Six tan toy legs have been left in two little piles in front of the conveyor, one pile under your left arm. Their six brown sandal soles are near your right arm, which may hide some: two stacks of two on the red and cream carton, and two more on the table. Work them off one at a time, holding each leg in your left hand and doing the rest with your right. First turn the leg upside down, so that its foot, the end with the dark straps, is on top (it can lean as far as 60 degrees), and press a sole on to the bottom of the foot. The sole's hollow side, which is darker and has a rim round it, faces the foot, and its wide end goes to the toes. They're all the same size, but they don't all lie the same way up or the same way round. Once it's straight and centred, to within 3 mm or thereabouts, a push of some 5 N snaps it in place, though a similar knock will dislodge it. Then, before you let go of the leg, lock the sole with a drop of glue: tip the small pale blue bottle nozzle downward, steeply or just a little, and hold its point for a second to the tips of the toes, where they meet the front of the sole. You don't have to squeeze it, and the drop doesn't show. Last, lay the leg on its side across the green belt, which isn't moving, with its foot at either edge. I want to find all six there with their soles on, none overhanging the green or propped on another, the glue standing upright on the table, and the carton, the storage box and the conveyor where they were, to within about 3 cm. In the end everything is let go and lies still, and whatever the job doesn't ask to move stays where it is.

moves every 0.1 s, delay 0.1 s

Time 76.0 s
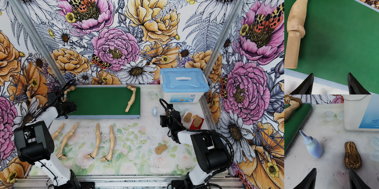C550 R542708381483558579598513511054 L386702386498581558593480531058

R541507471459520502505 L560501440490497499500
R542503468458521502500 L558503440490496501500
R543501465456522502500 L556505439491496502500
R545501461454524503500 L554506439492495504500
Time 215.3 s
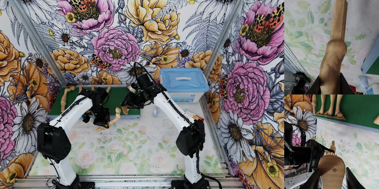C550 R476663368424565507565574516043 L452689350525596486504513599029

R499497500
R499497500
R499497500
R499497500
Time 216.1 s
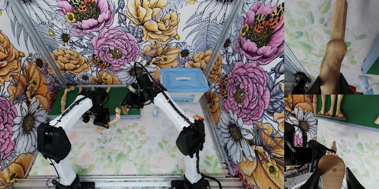C550 R476662368424564507564575515043 L452689350525596486504513599029

R498500501
R496500502501500501500
R493503502
R491508501500500502500
R490513499
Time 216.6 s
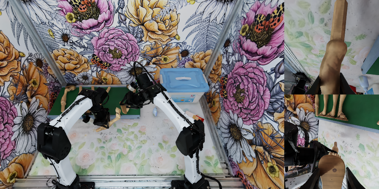C550 R474661368422562508563576517043 L452689350525596486504513599029

R490518498
R492519496497500499500
R493517495
R495516496498500498500
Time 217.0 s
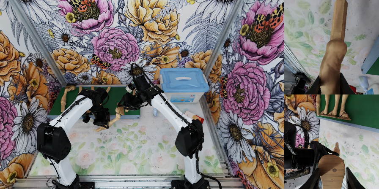C550 R471664367421561507562577517043 L452690350525596486504513599029

R497518494497500497500
R497522489495499495500 L508495504503501496490
R495529484492498494500 L514491508505501493490
R494538477489496492500 L523484513508502488490
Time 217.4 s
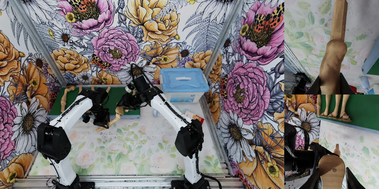C550 R470664368421561508561577517043 L452690350525596486505514599029

R493546471486495490500 L531477517511502483490
R494551466484494489500 L535471521514502481490
R496554464482493488500 L538466525517502478490
R496556462481493488500 L540463527518503477490
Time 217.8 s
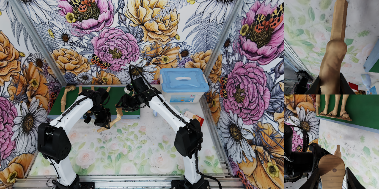C550 R468666367421561508561577517043 L453689349528595485506514599029

R496557461480493487500 L542461527519504476490
R496557461481493487500 L542461527519504476490
R496557461481493487500 L542461527519504476490
R496557461481493487500 L542461527519504476490
R496557461480493487500 L542461527519504476490
R498547468484494489500 L532471523515503481490
R500537476487496491500 L521480519511501487490
R502526483491498494500 L511487514508500493490
R504516489494499496500 L501495508504499498490
R505513492495500496500 L498497506503499500490
R506509493496500497500 L494500504501499502490
R506510493496500497500 L496500505
R506510493496500497500 L496500505
R506510493496500497500 L496500505
R506510493496500497500 L496500505
R506510493496500497500 L496500505
R505510493496500497500 L496500504
R506509493496500496500 L497499504
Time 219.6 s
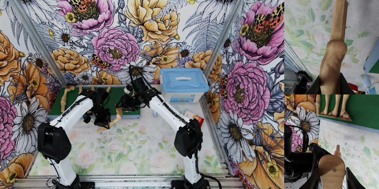C550 R468666367421561507561577517043 L453689349526595485506514599029

R506507494497500497500 L499499505
R506506494497500497500 L499499505
R505506495497500497500 L500499505
R504504496497500497500 L500499506
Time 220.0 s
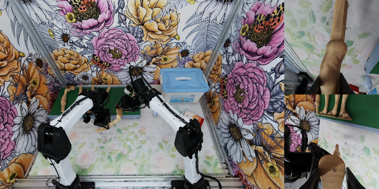C550 R468667367421561507561577517043 L452689349526595484507515599029

R504504496498500497500 L500499506
R503503497 L500499505
R502502498 L500499505
L501499505
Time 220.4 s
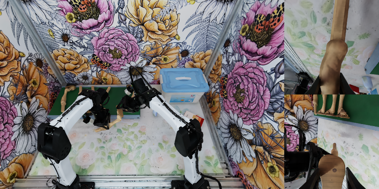C550 R469668366422563506563576515043 L452689348525595484507515599029

L501499505
L501499505
R499498499 L502499505
R499498499 L502499504
